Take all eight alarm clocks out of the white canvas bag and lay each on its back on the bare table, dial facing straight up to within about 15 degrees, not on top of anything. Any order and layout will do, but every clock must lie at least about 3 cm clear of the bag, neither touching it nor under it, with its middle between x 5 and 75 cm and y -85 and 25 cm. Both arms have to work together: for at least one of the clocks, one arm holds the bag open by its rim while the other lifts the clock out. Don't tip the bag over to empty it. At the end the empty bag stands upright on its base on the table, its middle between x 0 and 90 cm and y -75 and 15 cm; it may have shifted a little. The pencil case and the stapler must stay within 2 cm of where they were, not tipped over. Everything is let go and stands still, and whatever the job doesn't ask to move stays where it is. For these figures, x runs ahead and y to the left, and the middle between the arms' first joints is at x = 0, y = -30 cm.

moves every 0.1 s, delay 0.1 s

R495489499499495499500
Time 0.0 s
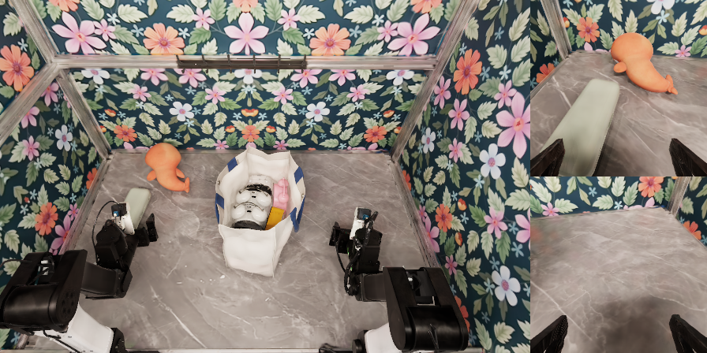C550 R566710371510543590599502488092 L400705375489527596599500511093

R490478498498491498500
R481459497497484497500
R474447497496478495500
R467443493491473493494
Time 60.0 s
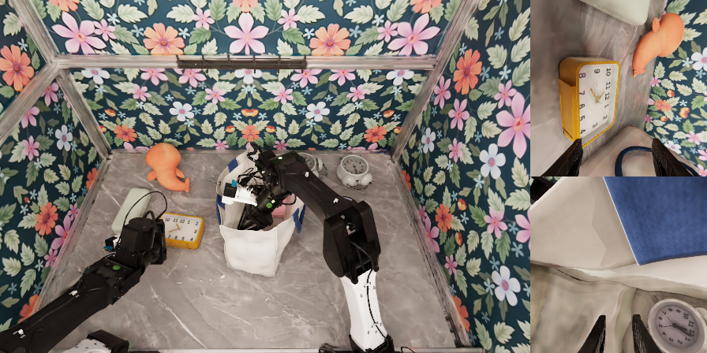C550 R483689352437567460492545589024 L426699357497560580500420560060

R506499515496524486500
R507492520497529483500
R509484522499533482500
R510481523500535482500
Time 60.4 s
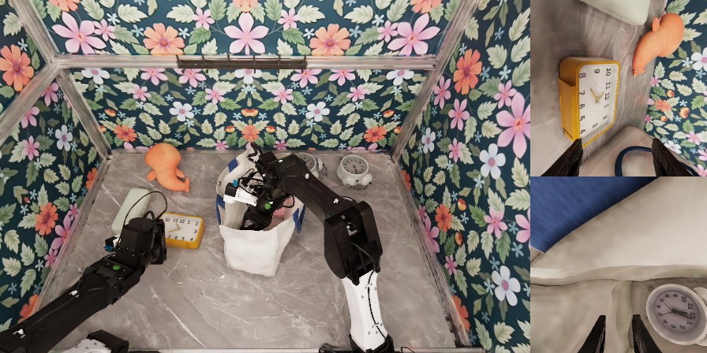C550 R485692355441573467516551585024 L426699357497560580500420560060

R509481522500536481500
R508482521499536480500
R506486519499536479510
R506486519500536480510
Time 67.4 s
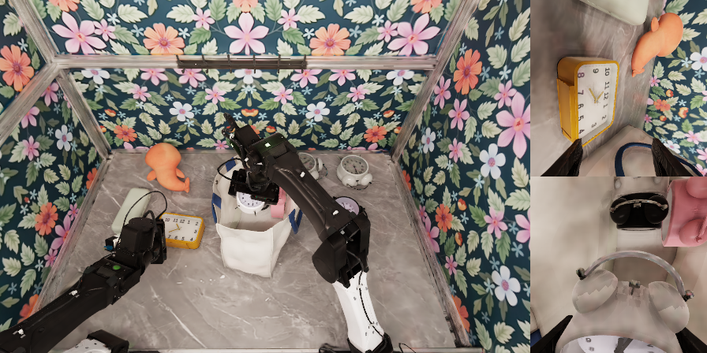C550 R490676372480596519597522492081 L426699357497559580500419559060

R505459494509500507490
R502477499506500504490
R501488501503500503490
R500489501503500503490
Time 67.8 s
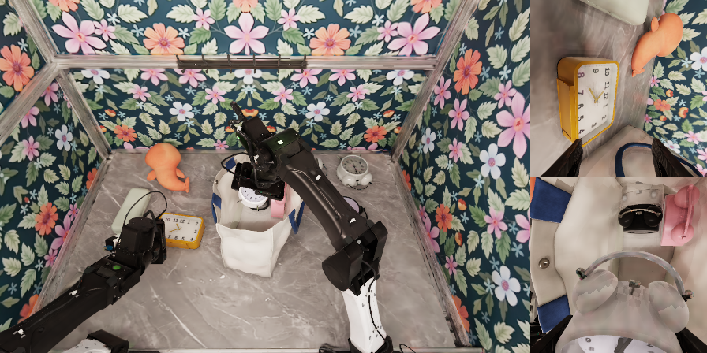C550 R492667370475594525596527493081 L426699357497559580500419559060

R500489502503500503490
R500489502503500503490
R500489501503500502490
R499489501503500502490
R499489501503500502490
R500490502503500502490
R500492501503500502490
R500495500
hold
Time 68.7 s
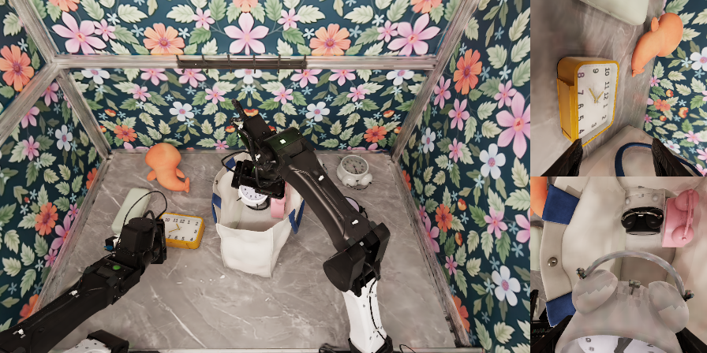C550 R492664370473592527595529494081 L426699357497559580500419559060

R500504501
R500508501
R500508501
R500506500
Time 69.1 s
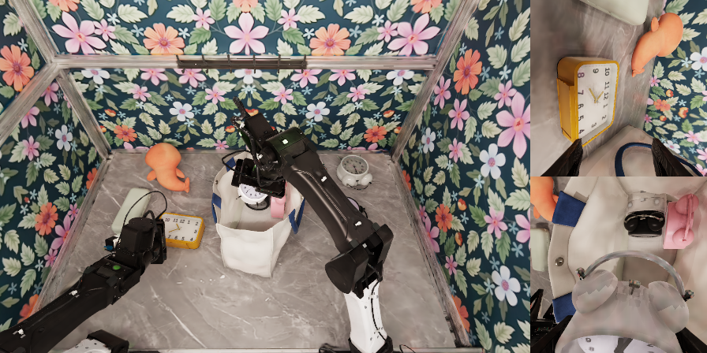C550 R492663370472592529595531494081 L426699357497559580500419559060

R499504501
R499504500
R500502501
R500502501
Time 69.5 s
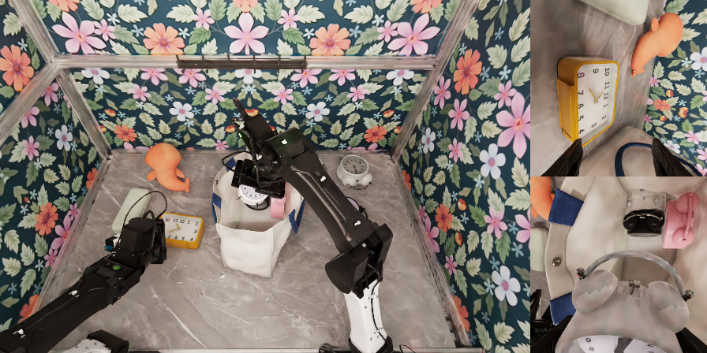C550 R492664370472592528595530494081 L426699357497559580500419559060

R500502501
R499502500
hold
R500489494503499502490
R500476487506498504490
R499458468511489505490
R497438451516481506490
R493442435516469502490
R491457428514461496490
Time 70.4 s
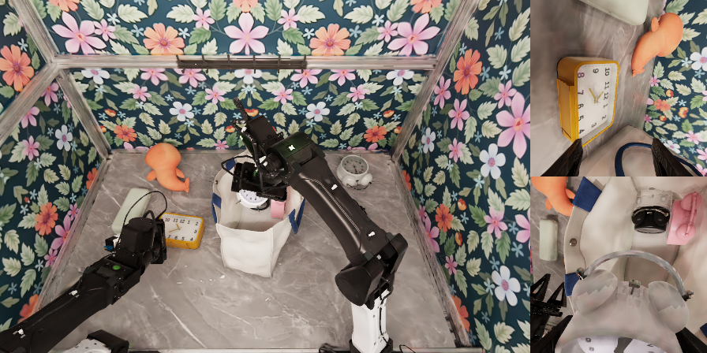C550 R491654361466588532594534507081 L426699357497559580500419559060

R492490426508457487490
R492514427504456480490
R494534429502456477490
R496541430503455477490
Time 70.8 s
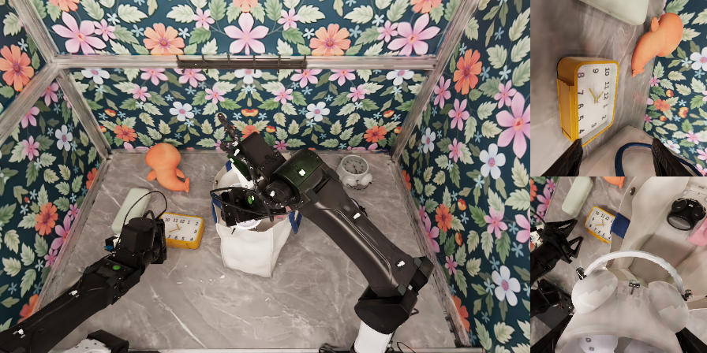C550 R486649338461589525585523548081 L426699357497559580500419559060

R501551440503457479490
R501557451504459482490
R501565469504464485490
R497570481503466488490
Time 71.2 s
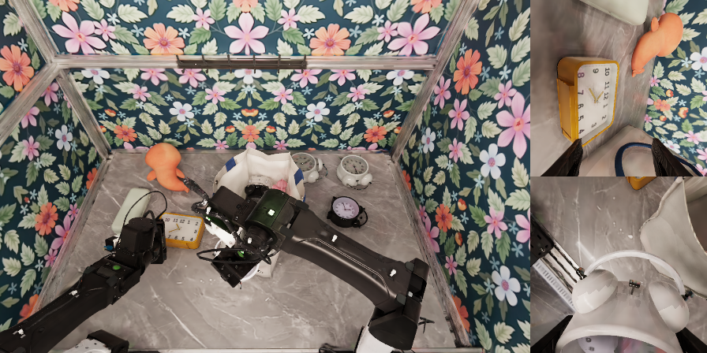C550 R486668317477597509560507580081 L426699357497559580500419559060

R494572490503469491490
R492573493502470492490
R490576493501470492490
R490581492500471491490
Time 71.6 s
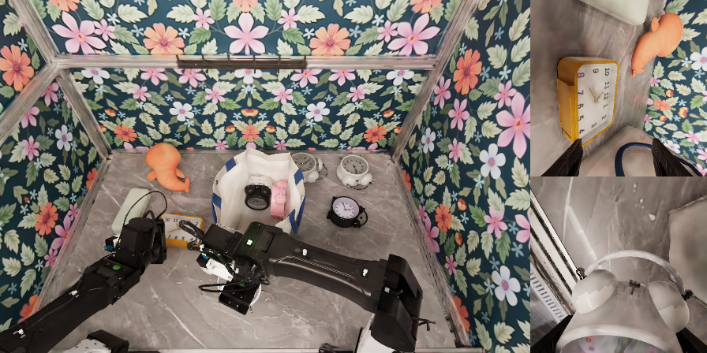C550 R487693312489599502534502594081 L426699357497559580500419559060

R492571493500475492490
R494559495501480494490
R494541499501487498490
R497532500501492500490
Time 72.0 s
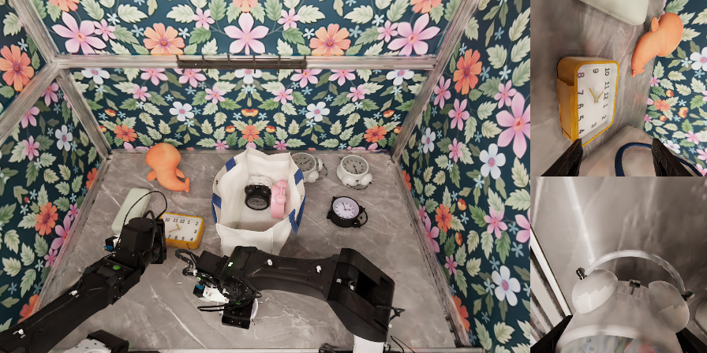C550 R485715310498600499513501599081 L426699357497559580500419559060

R499522500501495500490
R502517499501497499490
R503510498500498498490
R504506498500498497490
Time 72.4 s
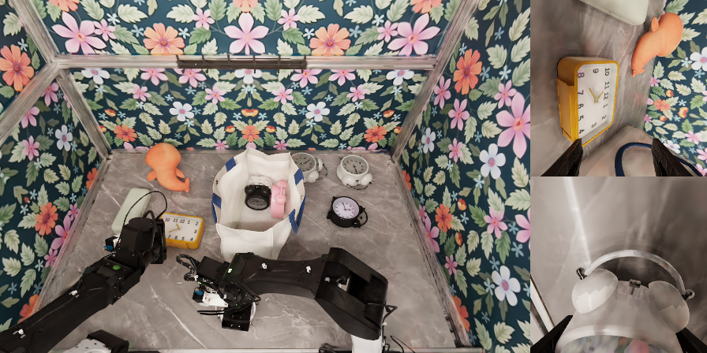C550 R484721310494600501509500600081 L426699357497559580500419559060

R506505497499498496514
R507505496499498495512
R507505496499498495511
R507505496499498495500
